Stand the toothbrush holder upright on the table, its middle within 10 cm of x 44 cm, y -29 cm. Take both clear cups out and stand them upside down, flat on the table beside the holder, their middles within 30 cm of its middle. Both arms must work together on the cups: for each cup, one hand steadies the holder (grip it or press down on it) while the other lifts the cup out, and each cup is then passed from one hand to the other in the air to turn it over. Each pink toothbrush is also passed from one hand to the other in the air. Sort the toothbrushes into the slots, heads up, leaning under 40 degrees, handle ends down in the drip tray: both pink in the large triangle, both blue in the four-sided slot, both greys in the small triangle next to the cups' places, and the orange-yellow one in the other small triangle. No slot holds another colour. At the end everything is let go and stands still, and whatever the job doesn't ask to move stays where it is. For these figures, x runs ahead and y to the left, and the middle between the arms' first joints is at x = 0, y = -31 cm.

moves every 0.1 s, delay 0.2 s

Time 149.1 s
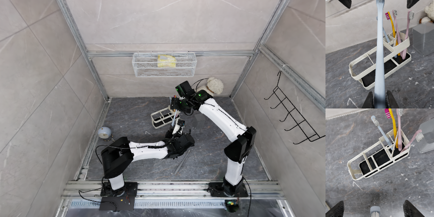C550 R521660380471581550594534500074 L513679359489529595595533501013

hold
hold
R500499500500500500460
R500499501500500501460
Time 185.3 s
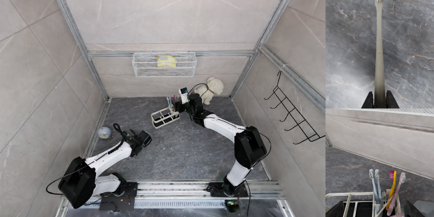C550 R524664400453534582588507547074 L451708335469586540574496568013

R500481488498506496500 L528481517514502502490
R502479489499507496500 L528480518515502501490
R504480488498507496500 L532478519516503502490
R501477485498508495500 L541476522517505503490
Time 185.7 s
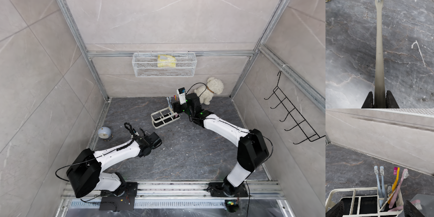C550 R522661395458539582590504544074 L462703339468579552578492562013

R502478487499506496500 L533480518514504501490
R502477486499507496500 L531479519515504501490
R503479486498508495500 L533478519516505502490
R502477484497509494500 L542476522518506503490
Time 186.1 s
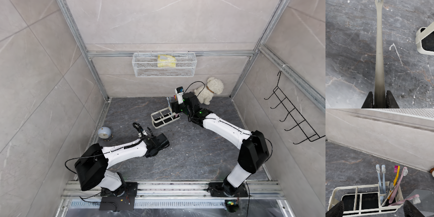C550 R520658392463542582591501541074 L471699344469572562582488555013

R502480487498507495500 L535480517514505501490
R504483487497507495500 L534478518515505501490
R505488487496508494500 L536476518515506502490
R502485485496509493500 L545474520517508504490
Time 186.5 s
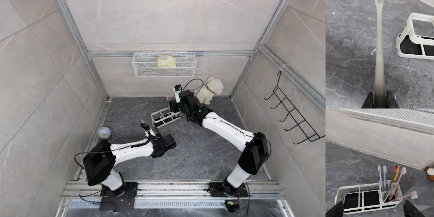C550 R518652388467544583593499537074 L480696348471564571586484549013

R502489488497507494500 L537479516514507502490
R502497489496508493500 L536478516514507502490
R503507489494508491500 L538476517515507503490
R500506487494509490500 L547473519517509503490
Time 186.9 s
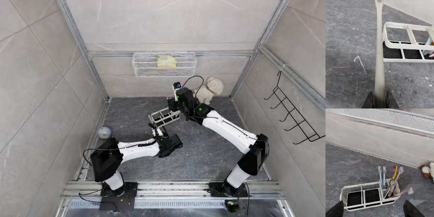C550 R517645384472546584595497532074 L490691353474553581589482541013

R501504490495507492500 L539478515514507502490
R502503490495508492500 L538476515515507502490
R504502489495509491500 L541474517516507502490
R501501487495509491500 L547472518517508502490
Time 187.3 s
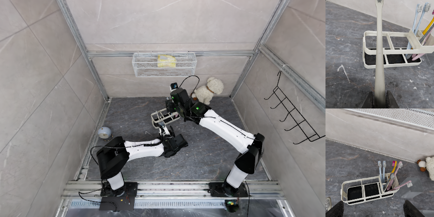C550 R515644380479551583596494528074 L500688357479543588593482532013

R500507487495508490500 L550471518517509501490
R503513489495509490500 L549469517517509500490
R506515494496508491500 L538472512514506499490
R505515495496508491500 L527477507510504497490
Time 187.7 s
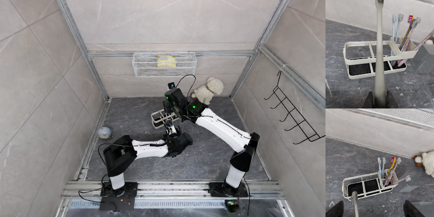C550 R513643377485555582597491524074 L510684362484531594596484522013

R503513495496507491500 L518481503507502496490
R502514501498507492500 L513485501505501496490
R504518506498506493500 L512488500504501496490
R506520510498505493500 L512490500503501496490
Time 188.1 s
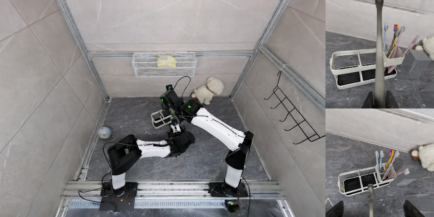C550 R512646376492558581597487519074 L515681364487524596597484517013

R506517512499504494500 L510493500502501496490
R505515511500504495500 L506497500
R507512513500503496500
R507512513500503496500
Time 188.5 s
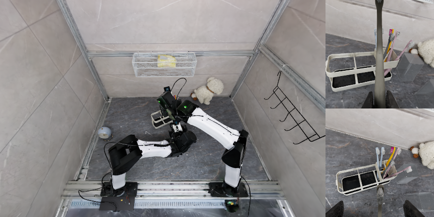C550 R511651377495560580597484518074 L518677364489521597597481516013

R506513513500503496500
R504515512500502495500
R502516511499501495500
R503514509499501495500
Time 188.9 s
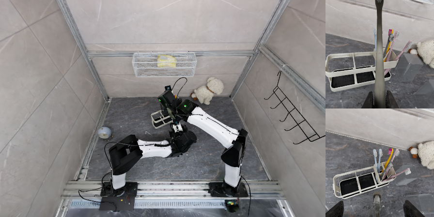C550 R512651380496559580598485516074 L518678364489521597597480516013

R503512507499501496500
R503509505499501496500
R503509504499501496500
R503509504499501496500
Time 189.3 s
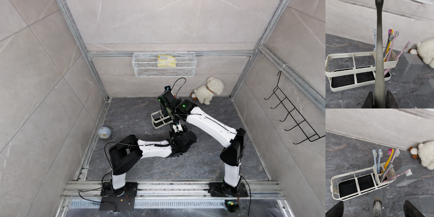C550 R512653381497559580598485515074 L518678364489521597597480516013

R503509504499501496500
R503508503499501496500
R503505502500501497500
R503502500
R504500500
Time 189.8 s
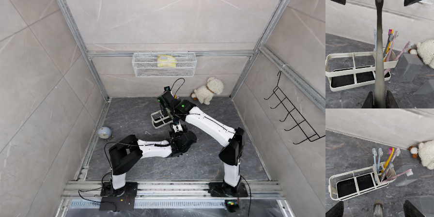C550 R512655382498560580597483516074 L518678364489521597597480516013

R503500500
R502498500
R502497500
R501498500
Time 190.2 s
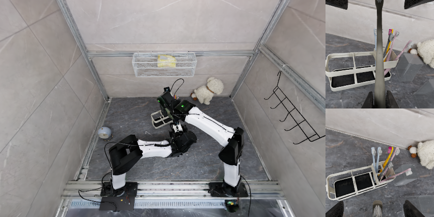C550 R512656382499561580597481515074 L518678364489521597597480516013

R501498499
hold
hold
R500497500
R500497500
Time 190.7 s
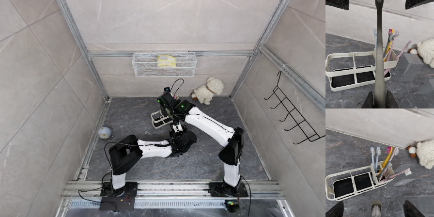C550 R513656382500560580597481515074 L518678364489521597597480516013

R500497500500500501460
R500497500500500501460
R500497500500500501460
R500498499500499501464
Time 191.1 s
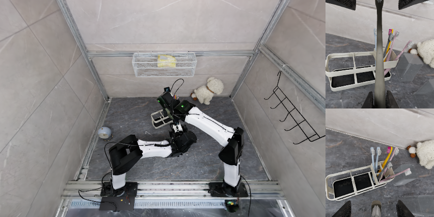C550 R513656382500560580597481515046 L518678364489521597597480516013

R500497499500499500473
R499498499500499501492
R499498499500499501492
R499498499500499501492
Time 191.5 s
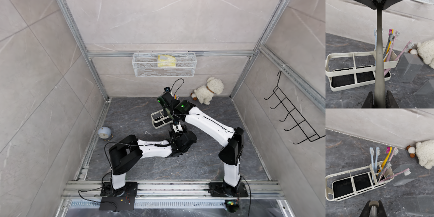C550 R513656383500560580597481514009 L518678364488521597597480516013

R499498499
R499498499
R499498499
R499498499
R499498499
R499498499
R499499499
hold
R498499499
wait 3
L500501500500501500522
L500501500500501500522
L500501500500501500518
L498501500
L497501500
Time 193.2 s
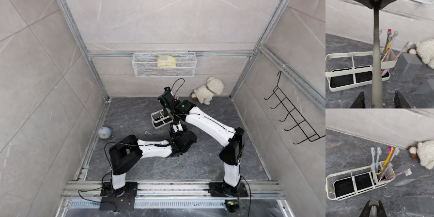C550 R513655382499561579597482516009 L519677364490521597597480515033

L497502500
R503494508502502499492 L497500491
R504488516504503499492 L499498482
R505477523507505500492 L497494475500499501500
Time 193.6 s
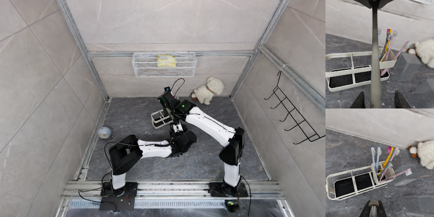C550 R513655382499561580597482516009 L519678364490521597597480514033

R509475530508507498492 L491490473500499501500
R509486529505507495492 L485486478
R510491527505508493492 L471484486499498500500
R511491525506509492492 L462484493497500501500
